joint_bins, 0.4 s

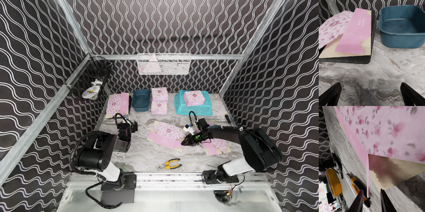R joints 17 90 35 -24 -50 12, 200 -113 43, -10 77 -63, 12 -62 -78, 25. L joints -10 96 19 52 -16 -2, 379 291 66, 91 14 -40, 11 -99 -10, 93. Camera -60 72 799, 63 -3 -78, -5 -100 0

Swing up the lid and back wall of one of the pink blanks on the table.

128 128 128 127 128 127 66 128 128 128 128 128 128 255
